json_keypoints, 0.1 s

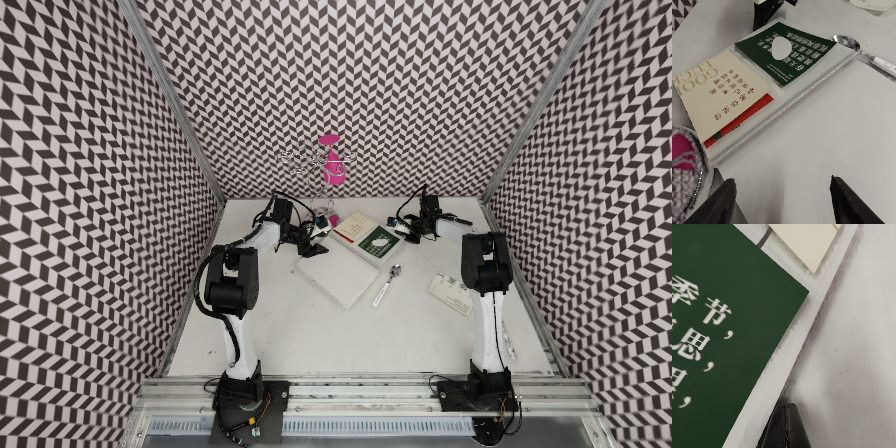R 549 -169 14, 42 49 -76, 91 -18 38, 0. L 439 118 102, 18 -78 -60, -98 -18 -6, 64. Camera -108 61 881, 63 1 -78, 0 -100 -1
{"right": {"points": [498.4, -228.4, 105.7, 539.6, -167.4, 10.4, 557.7, -170.9, 18.1]}, "left": {"points": [417.2, 211.0, 174.0, 398.1, 110.1, 99.1, 480.4, 125.5, 104.3]}}

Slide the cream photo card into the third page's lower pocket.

{"right": {"points": [508.6, -227.4, 128.5, 553.2, -164.5, 36.0, 571.0, -168.0, 44.4]}, "left": {"points": [417.3, 211.0, 174.0, 397.5, 110.0, 99.1, 480.9, 125.6, 104.3]}}
